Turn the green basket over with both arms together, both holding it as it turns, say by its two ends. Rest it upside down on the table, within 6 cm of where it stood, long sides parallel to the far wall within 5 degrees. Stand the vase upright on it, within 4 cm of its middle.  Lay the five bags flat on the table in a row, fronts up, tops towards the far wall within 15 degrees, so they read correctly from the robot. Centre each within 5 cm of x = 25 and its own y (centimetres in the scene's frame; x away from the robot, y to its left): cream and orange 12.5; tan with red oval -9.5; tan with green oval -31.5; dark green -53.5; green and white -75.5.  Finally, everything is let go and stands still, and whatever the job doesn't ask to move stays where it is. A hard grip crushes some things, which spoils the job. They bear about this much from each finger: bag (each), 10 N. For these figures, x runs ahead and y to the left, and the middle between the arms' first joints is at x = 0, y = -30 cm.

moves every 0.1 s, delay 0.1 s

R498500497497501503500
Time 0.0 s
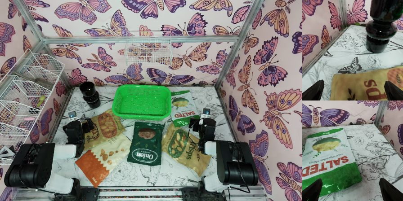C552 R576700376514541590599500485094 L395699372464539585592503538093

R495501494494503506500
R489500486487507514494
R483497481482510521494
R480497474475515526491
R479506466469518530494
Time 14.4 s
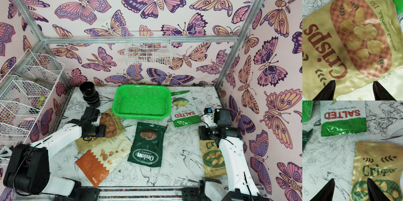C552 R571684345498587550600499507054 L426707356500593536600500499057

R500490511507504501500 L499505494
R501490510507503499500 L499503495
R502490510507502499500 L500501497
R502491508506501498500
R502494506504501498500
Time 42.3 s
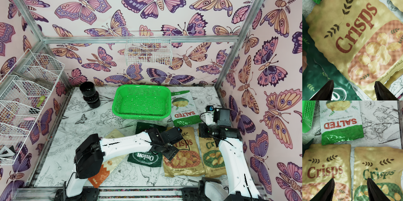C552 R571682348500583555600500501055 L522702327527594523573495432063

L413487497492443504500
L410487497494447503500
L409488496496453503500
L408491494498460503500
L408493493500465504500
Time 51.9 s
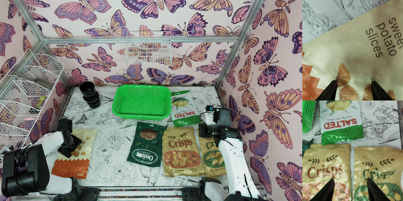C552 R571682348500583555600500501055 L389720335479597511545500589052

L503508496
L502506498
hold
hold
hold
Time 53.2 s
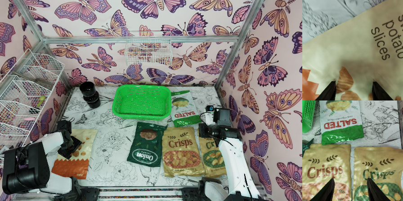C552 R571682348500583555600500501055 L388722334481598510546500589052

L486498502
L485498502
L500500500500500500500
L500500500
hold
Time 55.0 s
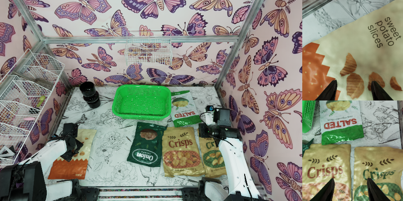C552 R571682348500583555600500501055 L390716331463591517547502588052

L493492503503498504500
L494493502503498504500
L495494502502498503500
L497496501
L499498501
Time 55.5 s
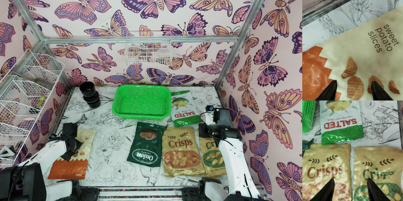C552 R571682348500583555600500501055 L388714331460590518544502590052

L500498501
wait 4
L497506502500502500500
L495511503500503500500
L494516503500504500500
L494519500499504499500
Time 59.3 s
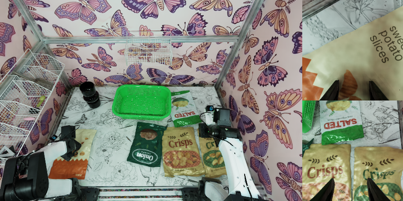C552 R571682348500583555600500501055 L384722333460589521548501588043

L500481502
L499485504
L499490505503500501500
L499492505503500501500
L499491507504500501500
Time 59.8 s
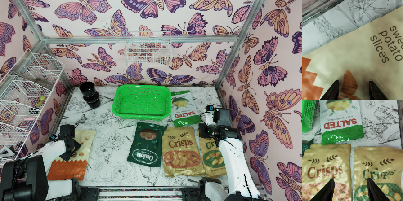C552 R571682348500583555600500501055 L385719332461590518548504588043

L499491507504500501500
L499492507504500501500
L499494506503500501500
L499497504
L499498503
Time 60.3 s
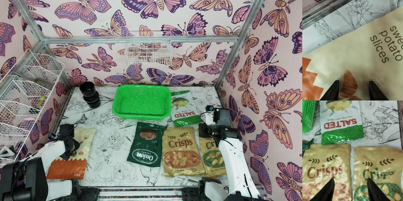C552 R571682348500583555600500501055 L385717333461590520548502588043

L499499502
L499499502
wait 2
L490499502
L482499502
L478499503
L483500504
L490506504
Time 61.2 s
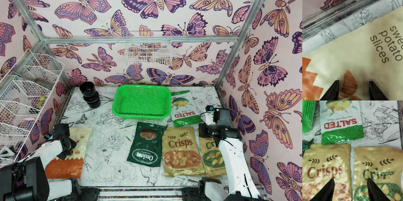C552 R571682348500583555600500501055 L379716333459589520546501589043

L495510503
L497513502499502498500
L497514501
L498514499
L500515498
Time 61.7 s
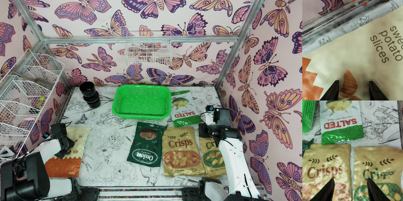C552 R571682348500583555600500501055 L376718335459589521547500588043

L502516496
L503515494
L503514493498500498500
L503511494498500498507
L503511493497500498507
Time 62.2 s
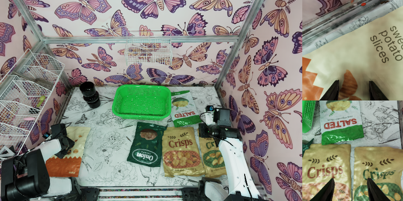C552 R571682348500583555600500501055 L375719336458588523547499588046

L503511492497500498500
L503511492497500498500
L503509493497500498500
L502506496
L501503498
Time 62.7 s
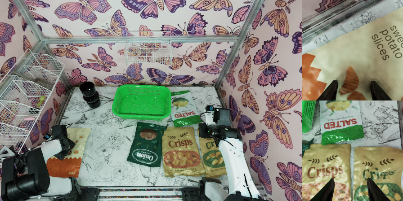C552 R571682348500583555600500501055 L376721335459589521547501588050

L502503497
L502502497
L502502497
L502502497
L502502497
L502502497
L502502498
L502502498
L502501498
L501501499
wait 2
R496505497499500501505 L502498498
R491509493498500501505 L504494497
R479522483495500501500 L506480496
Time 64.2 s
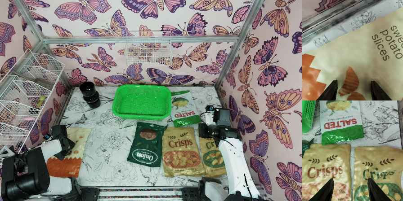C552 R570682348499584555600500502059 L376721335459589521547501588050

R470534474492501501500 L508465495
R464543467491503500500 L511442499502501501500
R464546465492506499500 L512424507506502503500
R475545473495508498493 L525421506507506503500
R487542482498510498493 L538428499505508502500
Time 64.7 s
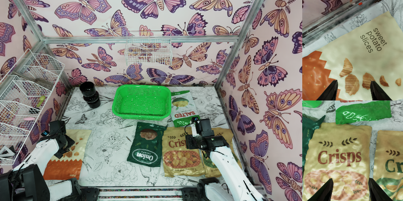C552 R554697336494589545600502510058 L381706334462590523551500586050

R499537495501510498500 L547434492503510502500
R504534502503509499500 L547435490503509503500
R504525506503506499500 L538437488506510505500
R503517507504504499500 L530440486508511507500
R502507508504503499500 L511452478512518510505
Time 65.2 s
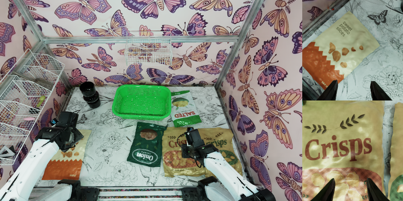C552 R552711331498591542600501503053 L403682333470589535570496572050

R502504506503502499500 L496460474515525513505
R503503503 L485469471517531515500
R503504500 L482475473517535517500
R504504499 L488482483513532516500
R504504498 L496483494510529514500
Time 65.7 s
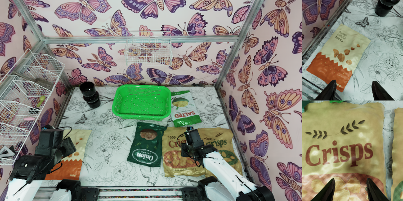C552 R552712334498589545600501502053 L401672319474577558588493548054

R503504498 L505485506508524510500
R503503498 L506484511508517507500
R501501499 L505483512509511505500
L502482512510507504500
L500482511510504504500
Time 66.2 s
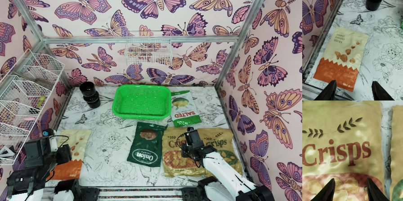C552 R553713333500589545600500501053 L401672316481577562596500529054

L499482511511502503500
L498484509510500503500
L497487507507499502500
L498492505504499501500
L498495503
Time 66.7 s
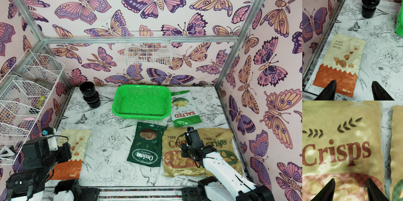C552 R552713333500589545600500501053 L402669319482571568597500526054

L499497501
L499498500
hold
hold
hold
hold
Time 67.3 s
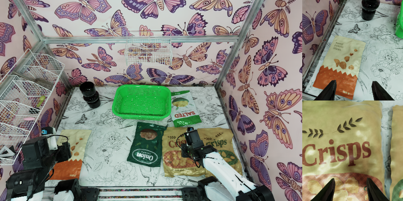C552 R552713333500589545600500501053 L401668319481570569596500526054

hold
hold
hold
R499506504
R498512507
R498516510
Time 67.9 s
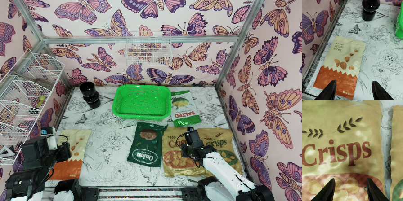C552 R552713333500590544600500501053 L401668319481570569596500527054

R498515511501499501500
R497510513503499501500
R497507513504498501500
R498507511503498501500
R499506508
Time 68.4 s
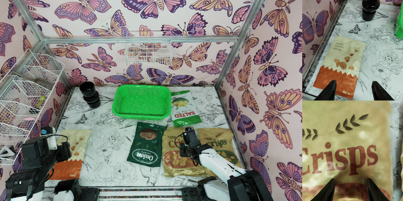C552 R551719336500590543600499502053 L401668319481570569596500527054

R499506508
R500507507
R500507506
R501505504
R501503503
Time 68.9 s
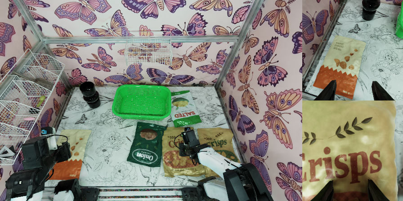C552 R551721338500590544600499502053 L401668319481570569596500527054

R501503502
R501503501
R501503501
hold
hold
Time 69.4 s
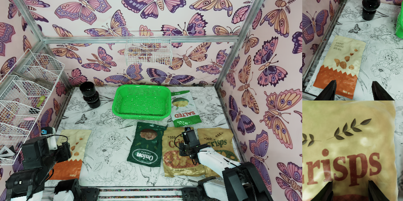C552 R552721338500589545600499502053 L401668319481570569596500527054

hold
hold
hold
R500500499500501500487
R500500499500501500487
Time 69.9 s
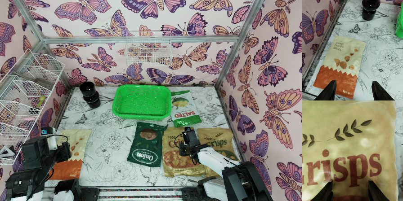C552 R551721339499589545600500503050 L401668319481570569596500527054

R501500499499501500493
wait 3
R500497499
R500493499
R500483499
R500474499
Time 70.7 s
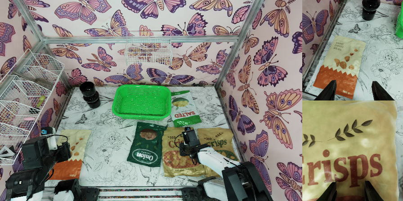C552 R551721338499590544600500503042 L401668319481570569596500527054

R499467502
R499465503
R499476501
R500486499
R500493499
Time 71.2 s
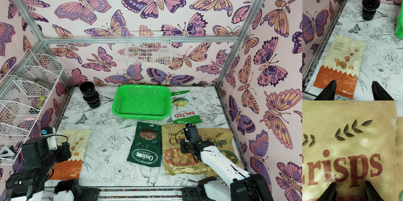C552 R551712338499590544600500503042 L401668319481570569596500527054

R499493502
R498492505503500501500
R498491506504500501500
R498491507504500501500
R498493506503500501500
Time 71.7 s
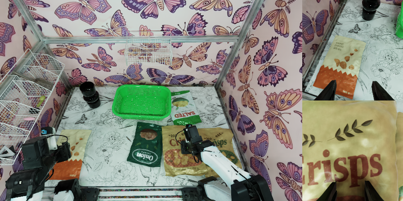C552 R552712337500590543600499503042 L401668319481570569596500527054

R498496504
R499499502
hold
hold
R496491501
R492482501
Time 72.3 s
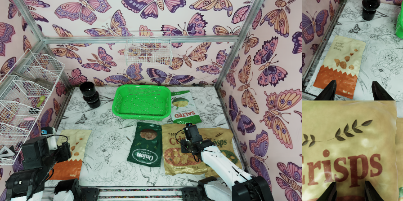C552 R551710338499590544600500502042 L401668319481570569596500527054

R471479500
R452483497
R436494494498502498500
R434502494497506497500
R434504497498509497500
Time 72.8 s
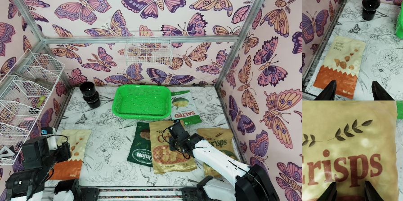C552 R528703339494589544599502511042 L401668319481570569596500527054

R434501500500510497500
R433500501501510498500
R432500500502509497500
R434502499502508496500
R434503499501507495500
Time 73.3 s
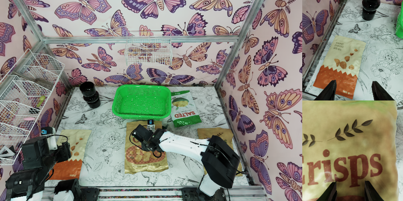C552 R497702339494590544600503507042 L401668319481570569596500527054

R436504499501506495500
R437505499501505494500
R438507497500504493500
R438508496500504492500
R446513496500503491500
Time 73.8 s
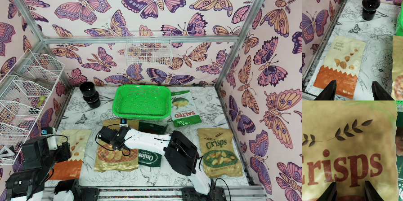C552 R461701340492589545600507504042 L401668319481570569596500527054

R455518495500503489500
R481535495500502488500
R500548495500502487500
R518555495499502486500
R515553499500501489500
